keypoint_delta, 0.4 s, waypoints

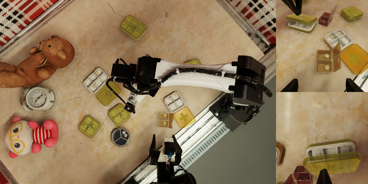R 28 788 95, 3 100 -2, -84 4 54, 0. L 93 781 -103, 2 51 86, 100 2 -3, 64. Camera 862, 0 100 9, 100 0 0

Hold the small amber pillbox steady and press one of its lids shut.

R572483469510479417524491427 L500500500505500500496500500
